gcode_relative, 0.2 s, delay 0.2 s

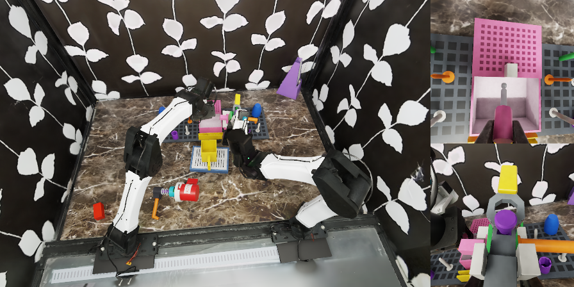R 365 -107 201, 97 -1 -22, -5 -98 -18, 31. L 495 -4 120, 48 -19 -86, -3 -98 20, 17. Camera -160 3 880, 55 -4 -84, -9 -100 -1

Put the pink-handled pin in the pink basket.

T1 G91 G1 X0.0 Y0.0 Z0.0 A0.0 B0.0 C0.0 S0.0
T2 G91 G1 X-0.2 Y0.4 Z-8.6 A0.3 B-0.1 C-0.1 S0.0
